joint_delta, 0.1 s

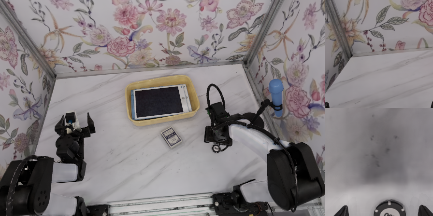R joints 14 81 44 -41 7 27, 255 -263 43, 22 -9 -97, -26 -96 3, 63. L joints -1 88 12 73 -10 10, 365 329 148, 98 17 -4, 16 -97 -18, 94. Camera -84 -14 847, 55 -3 -84, -8 -100 -2

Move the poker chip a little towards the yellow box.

R490504522445474488501
